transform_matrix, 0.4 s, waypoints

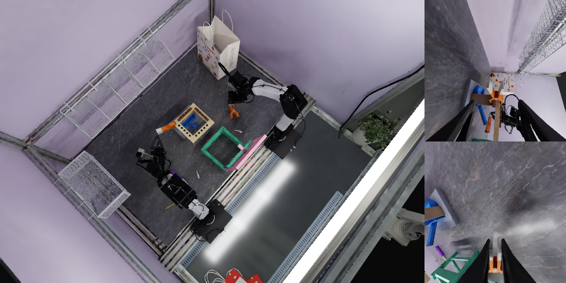R 326 -252 67, 28 28 -92, -46 -80 -39, 17. L 453 186 121, 72 -68 -10, 7 -7 99, 65. Camera -11 290 1498, 18 -20 -96, -74 -67 0
right matrix: 0.842 -0.461 0.282 0.326 -0.532 -0.798 0.282 -0.252 0.095 -0.388 -0.917 0.067; gripper: 0.017
left matrix: 0.686 0.070 0.724 0.453 0.727 -0.071 -0.682 0.186 0.004 0.995 -0.100 0.121; gripper: 0.065

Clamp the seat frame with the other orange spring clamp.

right matrix: 0.597 -0.433 0.675 0.362 -0.797 -0.413 0.441 -0.246 0.088 -0.801 -0.592 0.107; gripper: 0.000
left matrix: 0.684 0.070 0.726 0.453 0.729 -0.071 -0.681 0.186 0.004 0.995 -0.100 0.121; gripper: 0.066
